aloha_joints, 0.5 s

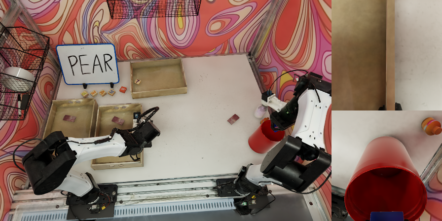R joints -34 79 75 -85 1 -59, 186 -433 178, 2 -2 -100, 41 -91 2, 27. L joints -55 86 39 -20 -28 -50, 233 105 34, 56 0 -83, 2 -100 1, 7. Camera -136 -4 870, 51 -1 -86, -5 -100 -2
[-0.961, 1.508, 0.679, -0.355, -0.490, -0.875, 0.07, -0.593, 1.376, 1.311, -1.477, 0.009, -1.031, 0.28]

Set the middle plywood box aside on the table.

[-0.991, 1.391, 0.737, -0.531, -0.598, -0.891, 0.40, -0.593, 1.376, 1.312, -1.477, 0.009, -1.031, 0.00]
